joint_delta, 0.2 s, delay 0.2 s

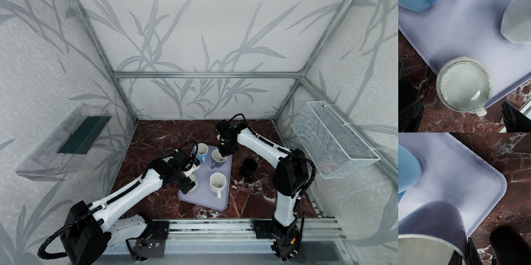R joints 33 114 99 -68 3 12, 351 -94 119, 12 2 -99, 34 -94 2, 6. L joints -38 72 52 -50 4 11, 204 127 113, 21 -25 -95, -77 -63 -1, 93. Camera -49 60 799, 64 0 -77, 0 -100 0

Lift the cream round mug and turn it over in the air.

R500500500500500500494 L492568456609505509501
